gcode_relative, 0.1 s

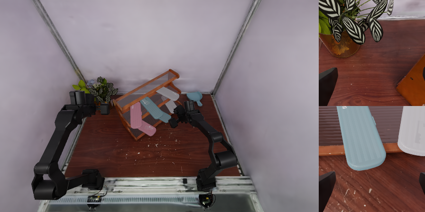R 399 -169 124, 54 43 -73, 62 -79 -1, 85. L 355 305 298, 76 0 -65, -1 -100 -1, 86. Camera -118 -68 878, 63 2 -77, 1 -100 -1

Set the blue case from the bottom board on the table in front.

T1 G91 G1 X1.6 Y7.2 Z-8.8 A0.1 B-0.1 C2.0 S85.0
